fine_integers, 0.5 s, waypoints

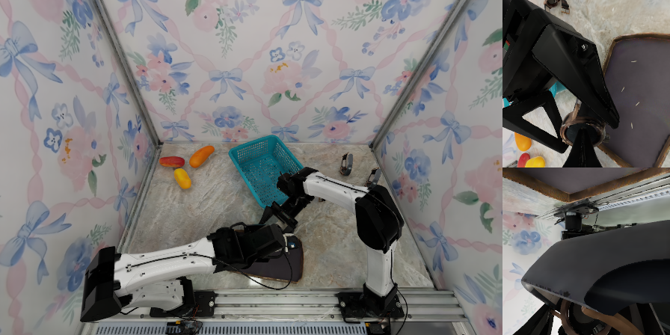R 176 36 173, -65 70 -29, -72 -69 -4, 67. L 164 47 181, 58 -35 -73, -80 -11 -59, 0. Camera -125 106 871, 63 -2 -77, 0 -100 2
17612,3595,17344,-20243,8321,14761,6666,16404,4687,18120,-19441,19710,-10566,0

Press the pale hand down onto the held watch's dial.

17548,3574,17500,-20286,8269,14840,6172,16428,4711,18079,-19592,19669,-10522,0
